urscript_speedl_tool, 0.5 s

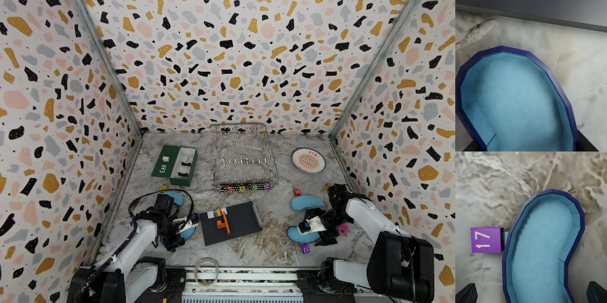R 350 816 267, -33 94 -9, -24 1 97, 91. L -182 842 261, 24 96 11, 42 0 -91, 68. Camera 870, 1 77 64, 100 -2 0

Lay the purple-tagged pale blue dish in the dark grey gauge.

speedl(in_tool([0.002, -0.027, 0.046, 0.09, 0.05, 0.03]), a=5) # right
rq_move(7) # right
speedl(in_tool([-0.006, 0.005, 0.008, -0.03, -0.02, -0.01]), a=5) # left
rq_move(103) # left
